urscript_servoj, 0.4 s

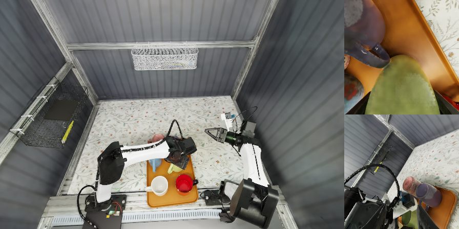R joints -24 62 43 -33 -81 -1, 257 -231 251, 47 88 -12, 50 -37 -78, 39. L joints -68 115 90 -57 -7 -37, 179 -72 74, 17 -9 -98, -51 -86 -1, 76. Camera -142 -37 874, 64 -2 -77, -4 -100 -1
servoj([-0.4139, 1.0790, 0.7495, -0.5844, -1.4210, -0.0114]) # right
rq_move(146) # right
servoj([-1.1783, 2.0027, 1.5792, -0.9918, -0.1247, -0.6390]) # left
rq_move(42) # left

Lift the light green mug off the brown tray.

rq_move(147) # right
servoj([-1.1926, 1.9693, 1.9105, -1.3183, -0.0908, -0.7068]) # left
rq_move(158) # left
